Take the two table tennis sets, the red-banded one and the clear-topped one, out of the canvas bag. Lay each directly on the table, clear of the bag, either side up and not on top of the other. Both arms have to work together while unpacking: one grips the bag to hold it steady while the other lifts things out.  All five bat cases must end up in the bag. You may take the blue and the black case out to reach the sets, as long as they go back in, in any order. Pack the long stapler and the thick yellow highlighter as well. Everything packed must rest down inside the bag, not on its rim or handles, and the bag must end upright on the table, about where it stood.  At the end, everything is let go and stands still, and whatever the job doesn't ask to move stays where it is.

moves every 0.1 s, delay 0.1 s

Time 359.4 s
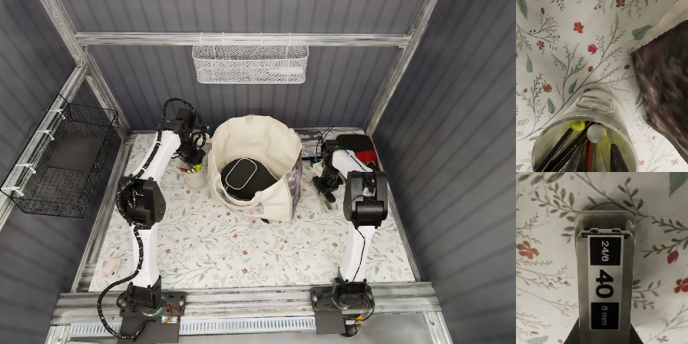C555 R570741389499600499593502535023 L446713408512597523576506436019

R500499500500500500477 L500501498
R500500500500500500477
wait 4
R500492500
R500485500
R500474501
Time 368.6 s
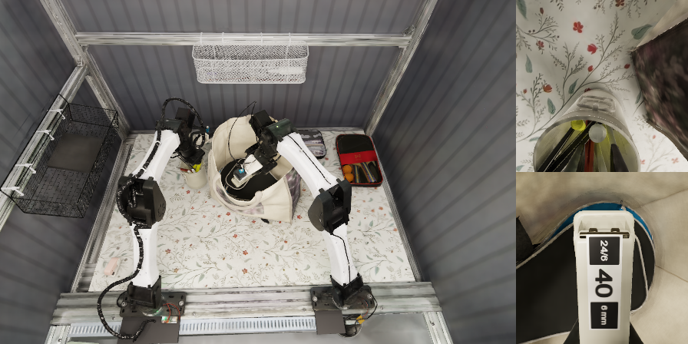C555 R497700386463593508433468567023 L445713408512597523576506435019

R487520520509498492490
R489519518508499493490
R489518518509499493490
R489516516508499495490
R489513513507498497490
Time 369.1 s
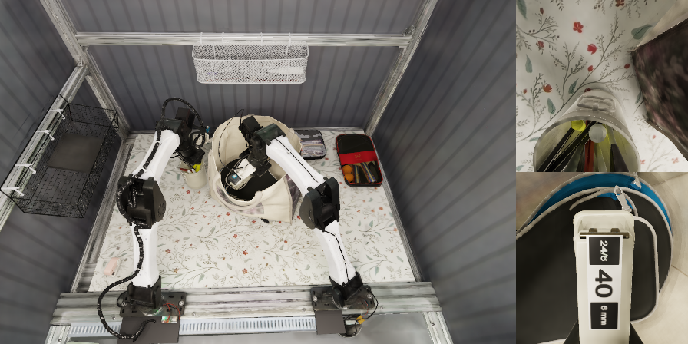C555 R495709391475596513429473565023 L445713408512597523576506435019

R491511512506498498490
R492511510505499499490
R492514507503498499490
R492516505502498499490
R492515504502498500490
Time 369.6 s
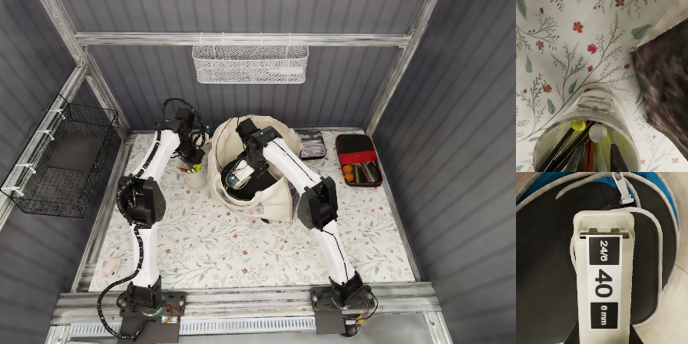C555 R495712393478596517429473564023 L445713408512597523576506435019

R492514504502498500490
R492511504503498500490
R491504504503498501490
R491503504503498501490
R492501504503498501490
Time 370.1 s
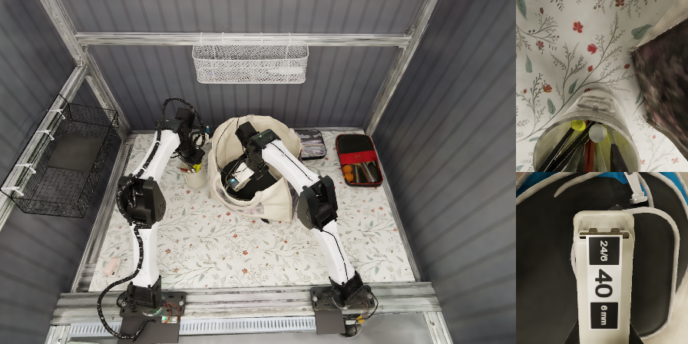C555 R495716393479596516428474564023 L445713408512597523576506435019

R492501503503498501490
R492501503503498501490
R493502503502498501490
R496502502
R499503501
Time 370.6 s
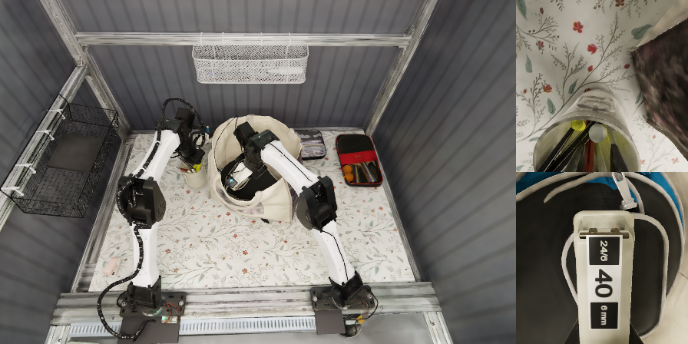C555 R493715394478596518428471563023 L445713408512597523576506435019

R500503501
R500502501
hold
hold
hold
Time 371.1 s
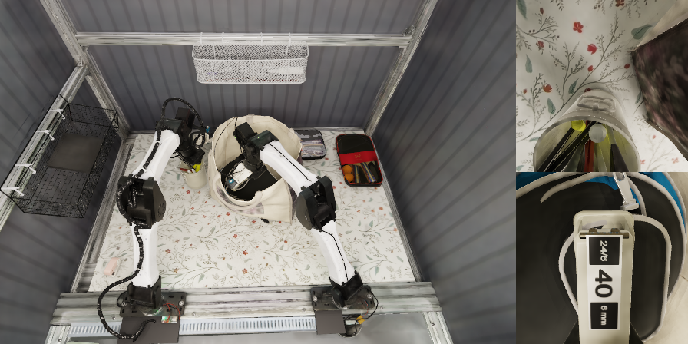C555 R493717394478596518427472562023 L445713408512597523576506435019

R501498500
R501498500
R501498500
R500498500
R501498500
R501500500 L501503500
R500501500 L502505501
R500503500 L503508502
R500505499 L503510502
R501504499500500500514 L504512502
L504515501
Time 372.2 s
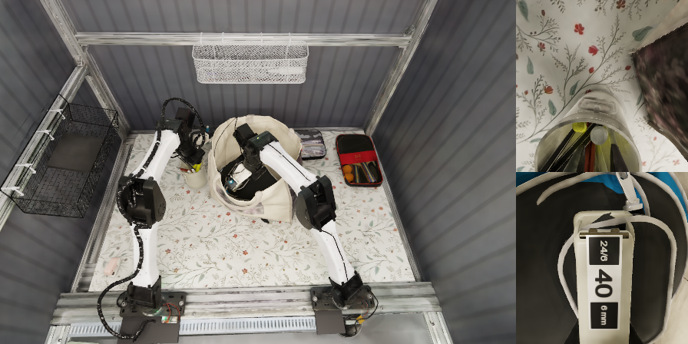C555 R492718394478596518427472562024 L445713409512596524576506435019

R501499499501500501510 L504516501
R502500497 L504516501
R503500496499500499508 L504513501
R502495497500500500509 L503510500
R502494497500500500506 L503508500
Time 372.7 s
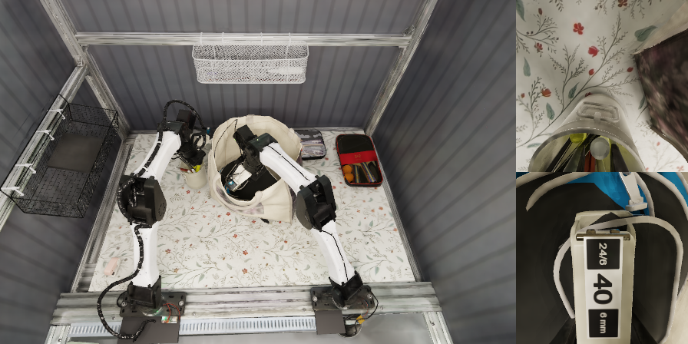C555 R492720394478596518427471562040 L445716410512596523576506435019

R501494498 L502508499
R501497498 L502508499
L502508499
R501502499499500499506 L502506499499499500491
R501502499499500500506 L502505499499499500491
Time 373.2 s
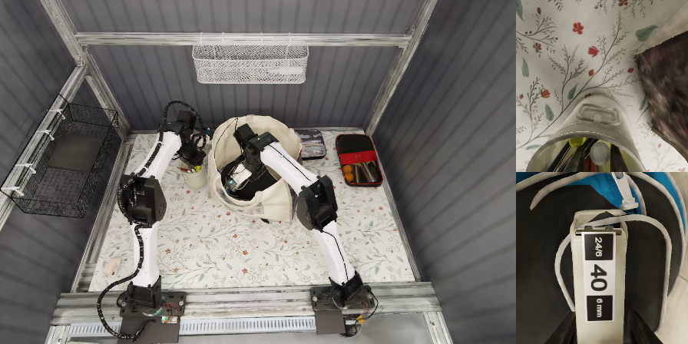C555 R492718394477595519427470562045 L445717410512596523576506435016

L502502499
hold
hold
hold
R500496498 L501501500500500500489
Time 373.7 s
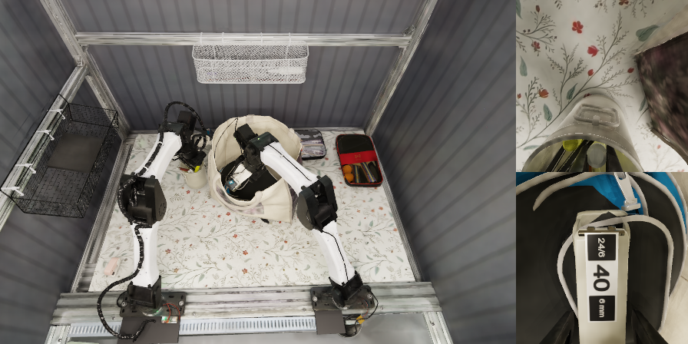C555 R492718394477596519427471562049 L445718410512597523577505436012

R502491497 L501501499500501500489
R503485496 L501501499500501500490
R504479496
R503478497
R503479496
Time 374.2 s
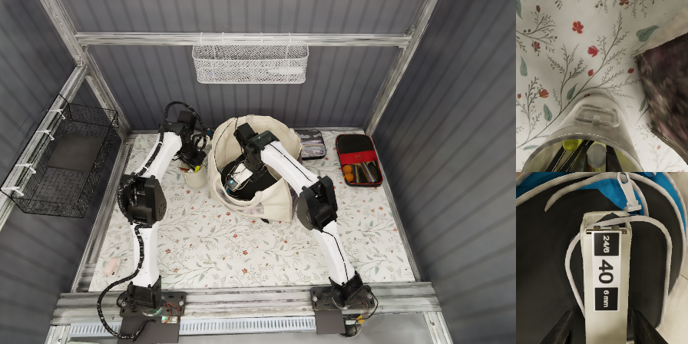C555 R493716393478596518427472562049 L445718410512596523577506436011

R503482496
R503484497
R502484497
R502484498
R502484498
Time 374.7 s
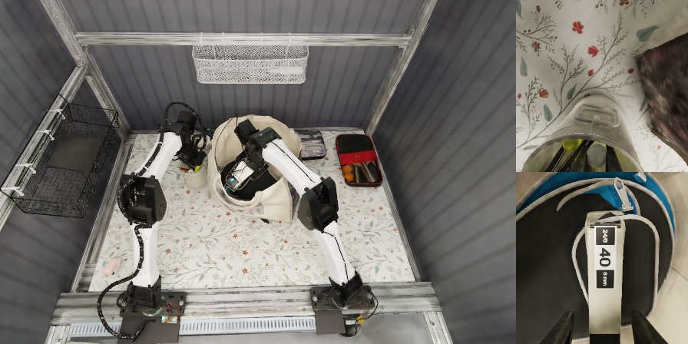C555 R494711392478596518427472562049 L445718410512596523577506436011

R502488498
R502492498
R501494499
R501494500
R501494500
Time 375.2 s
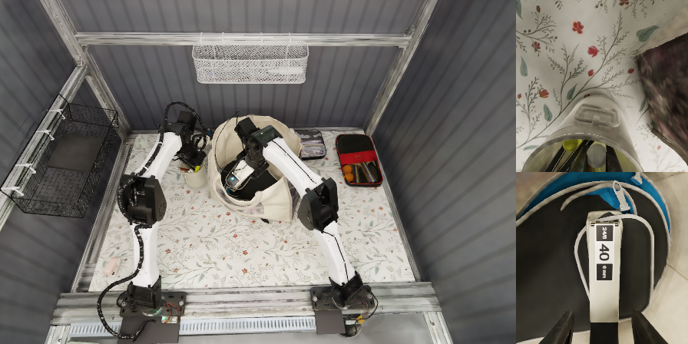C555 R494709391478596518427472562049 L445718410512596523577506436011

R501494500
R501494500
R500496501
R500498501
hold
hold
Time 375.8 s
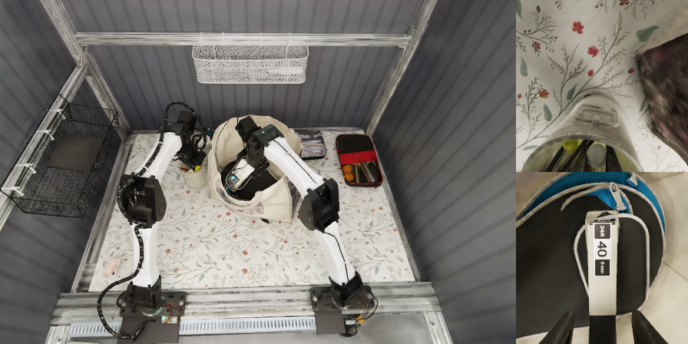C555 R494707391477596518427470562049 L445718410512596523577506436011

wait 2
R504491503500507503500 L500496499501500498490
R509480505500514507500 L500491499503500497490
R513470507499520510500 L500486499504500495490
R515463508500523513500 L500481500505500494490
R513461507500524514500 L501475500507500492490
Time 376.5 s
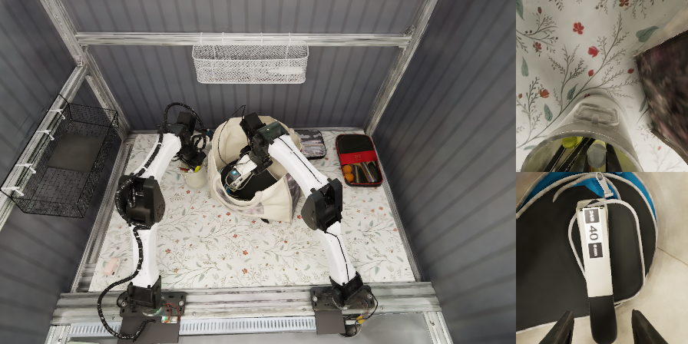C555 R497702394474594521436467569049 L445717409513596525577507436011

R512464506499524514500 L501469501508501490490
R511467504498524514500 L501461501510501489490
R511468504498525514500 L500454503511500489490
R512467503498525515500 L497447504513499490490
R512465503499525515500 L496441505514499490490
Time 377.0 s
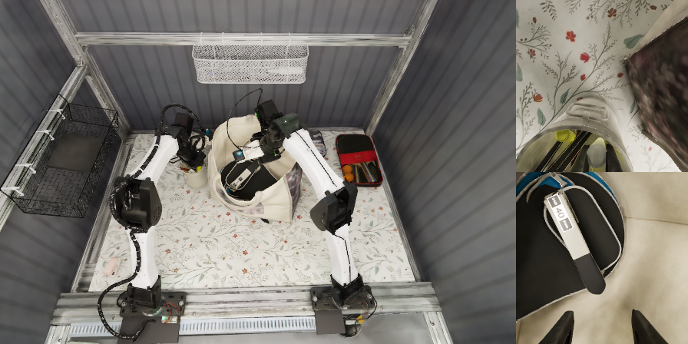C555 R504688396467590530464459584049 L447715408520594528576503435011

R511464501499525516500 L495440504514499490490
R511463501500525516500 L495441503514499490490
R512464500500525516500 L495440503513499491490
R513464501500525516500 L495437502513499491490
R516467501500525516500 L495434502513499491490
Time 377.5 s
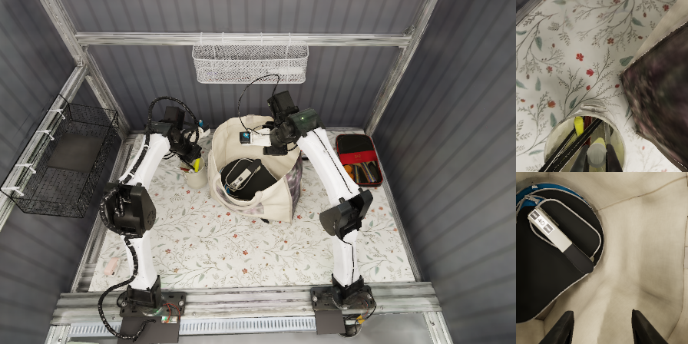C555 R510674395462584540497456590049 L447703409529589537576502435011

R518469501500525516500 L494429500513499491490
R522470499500526516500 L493426498513498491490
R524472498500526516500 L493425496512498492490
R527476498500526516500 L494440494510499494490
R529479499500526515500 L494454494507499495490
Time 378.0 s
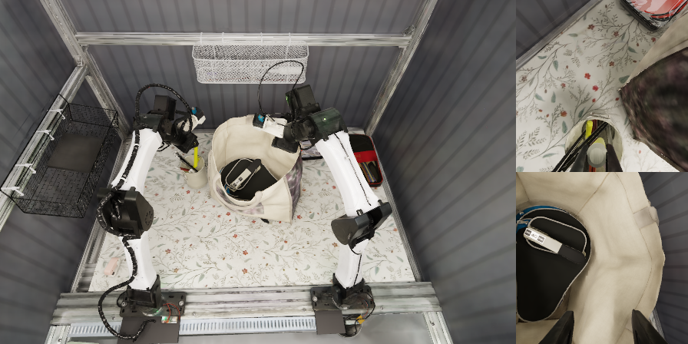C555 R519661392460577550530459586049 L447687411535582545577503436011

R532483499500526515500 L494470493504499497490
R533485500501526515500 L493474494504498497490
R536490499501526515500 L493474497505498497490
R537493499502526515500 L493474498506498497490
R538498499502526515500 L494475497506499498490
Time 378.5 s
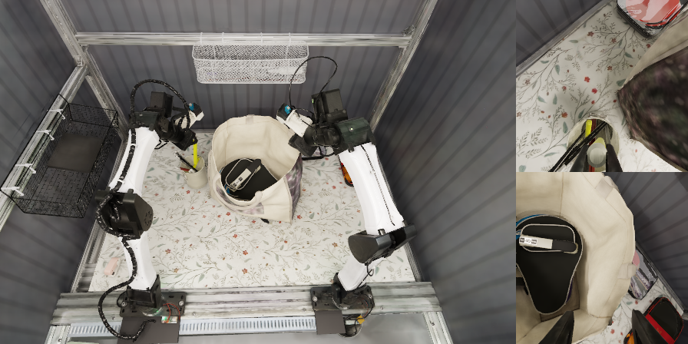C555 R533654386464572559560469574049 L447684410536581546577501436011

R538502499503526515500 L497477497505499499490
R538508501503525514500 L500483498504500499490
R537512502503524513500 L501494500
R527509506504519510500 L501504500
R526512507504518509500 L500507501
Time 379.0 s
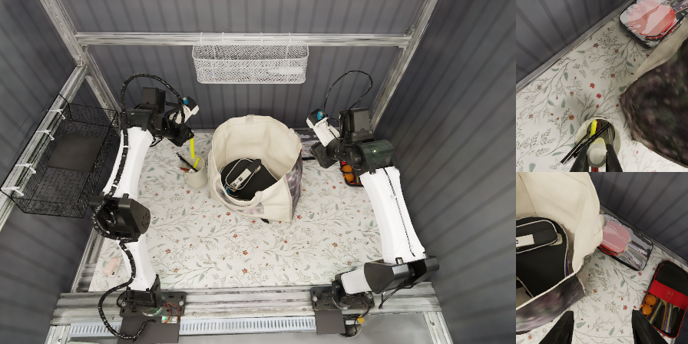C555 R550658380473569567583481553049 L446676409537577551578504437011

R528516507504519509500 L500507501
R528518506503518507500 L500507501
R529518505504519507500 L500507501
R529519506505519507500 L500507501
R529520506504519506500 L500507501
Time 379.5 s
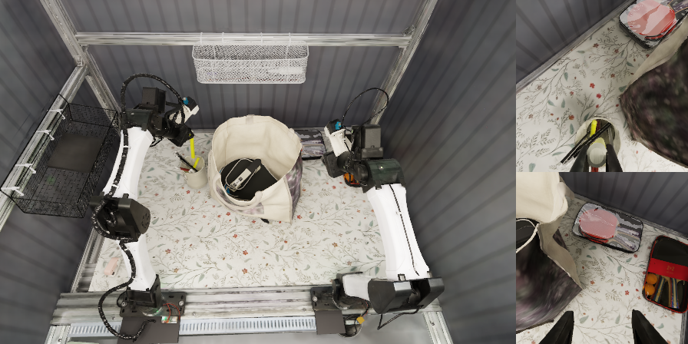C555 R560666377480568570593490536049 L446676409537577551578504437011

R530521506504519506500 L500506501
R529520506505519506500 L500505501
R529522505505518505500 L500504501
R521513508505514503500 L500504501
R518509510505512503500 L500502502
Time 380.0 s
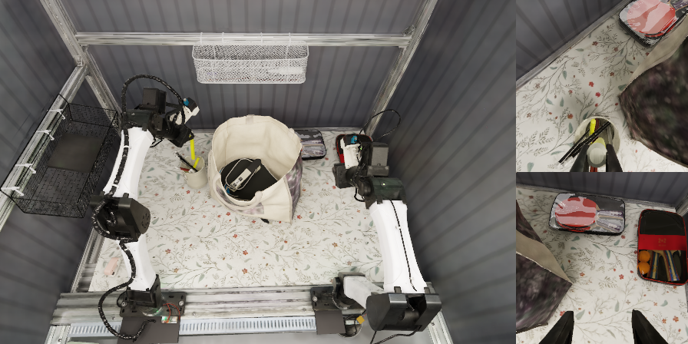C555 R571676374490569572599497516049 L446677408537578550578503437011

R517508510505511502500 L500501502
R518511507504511502500 L500501502
R516510506504510502500
R514507508504509501500
R513507508504508501500 L500498501
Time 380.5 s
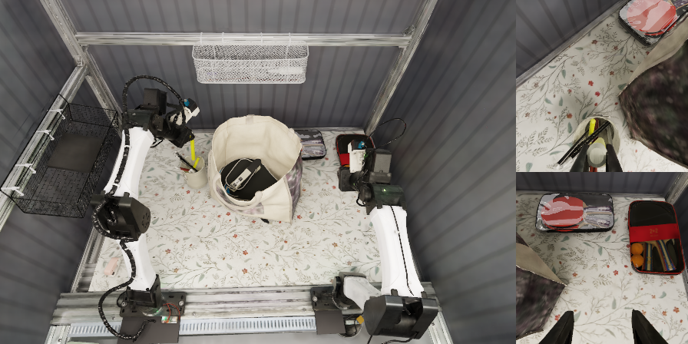C555 R576680373495568573600500506049 L446678409537579549578503437011

R512507508504508500500 L500498501
R512507507503508500500 L500498501
R512506507503508500500 L500498501
R512505508503507500500 L500498501
R510504508503506500500 L500498500
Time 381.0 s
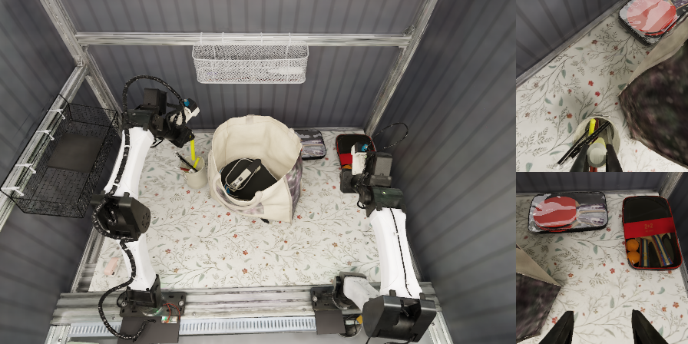C555 R578683373498568574600502501049 L446678409537579549578503437011

R508503508503505499500 L500498500
R506501508504504499500 L500498500
R506502508503504499500 L500498500
R506502508503504499500 L500498501
R506502508503504499500
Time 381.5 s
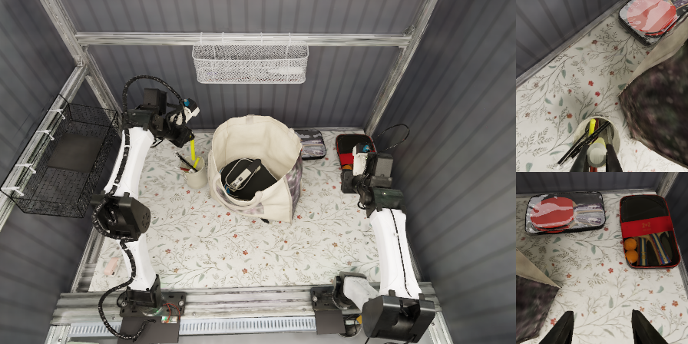C555 R579683373499567574600502499049 L446678409537579549578503437011

R505501507503503499500 L500498500
R503500506
R502499504
R500500502
R499502501
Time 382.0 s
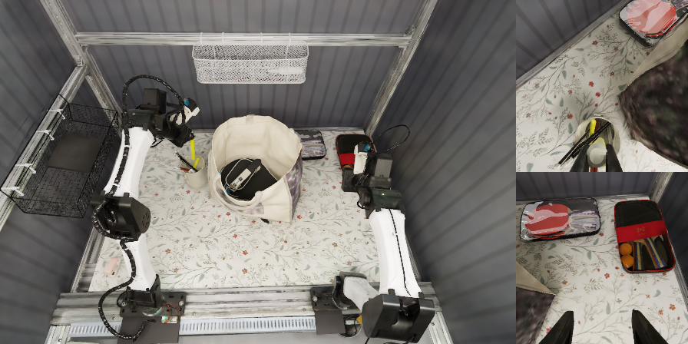C555 R580683375502565576600501496049 L446678409537578550578503437011

R499503500
R500503500
R500502500
R499502499
hold
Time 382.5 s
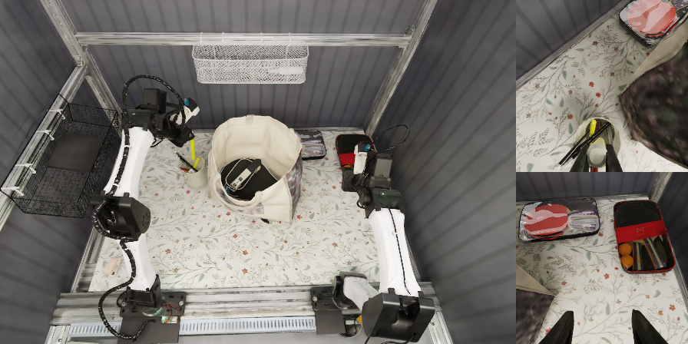C555 R581683375502565576600501496049 L446678409537578550578503437011

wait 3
L498488489497497494490
L498476478494493488490
L498465468492490482490
L498452460492489478490
L500444456493489476490
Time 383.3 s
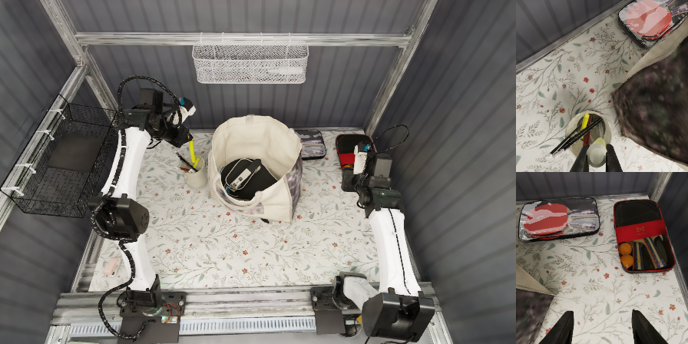C555 R581684375502565576600501496049 L444675405540578548582493443011

L502444454492489475490
L505449453490490475490
L507453453489490475490
L509455452487490475490
L511455451487490474490
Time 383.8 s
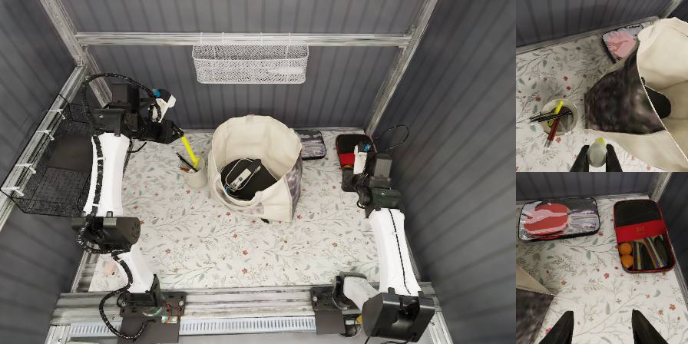C555 R581684375502565576600501496049 L443657392552569551585467458011

L517454450487490475490
L523456449486489476490
L533465455487490481490
L540475462487491485490
L539485470488492489490
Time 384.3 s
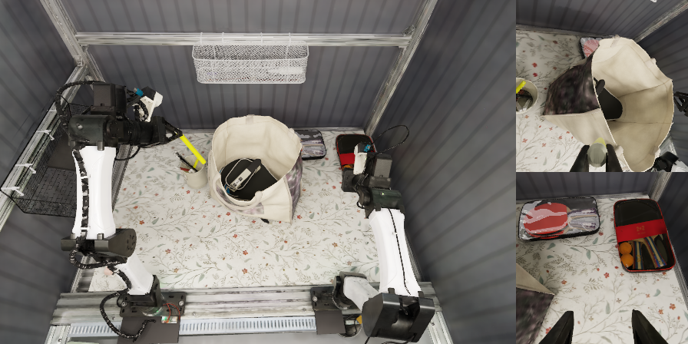C555 R581684375502565576600501496049 L450642377561560551578442475011

L535498484489491496490
L534507494491489501490
L534511499493490504490
L533517504495490506490
L530522509496489507490
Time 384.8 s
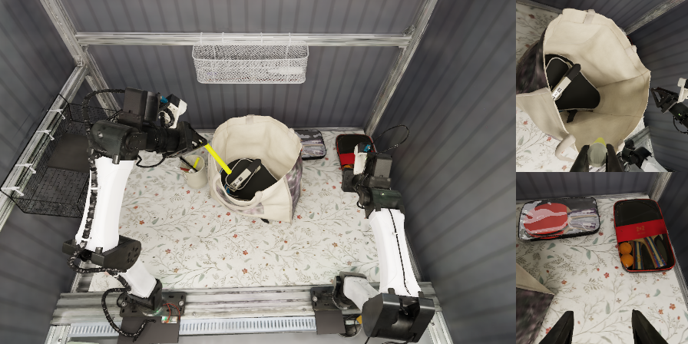C555 R581684375502565576600501496049 L468641368561564547577438485011

L531527513496489508490
L531530515496489509490
L530531517497490509490
L529532516497490509490
L527534516496490509490
